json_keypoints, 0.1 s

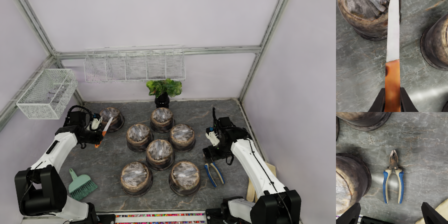R 228 -268 142, 19 9 -98, 28 -96 -4, 87. L 372 310 130, 47 -14 -87, -25 -97 2, 21. Camera -135 -46 893, 66 -1 -76, -5 -100 -2
{"right": {"points": [204.8, -279.0, 259.2, 212.7, -216.2, 143.9, 242.7, -319.3, 139.9]}, "left": {"points": [315.6, 326.5, 234.7, 366.4, 289.9, 130.3, 376.7, 329.8, 129.5]}}

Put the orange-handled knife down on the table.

{"right": {"points": [204.8, -279.1, 259.0, 212.5, -216.3, 143.8, 242.7, -319.3, 139.8]}, "left": {"points": [306.2, 352.6, 239.2, 364.9, 332.9, 135.9, 367.9, 352.6, 135.7]}}
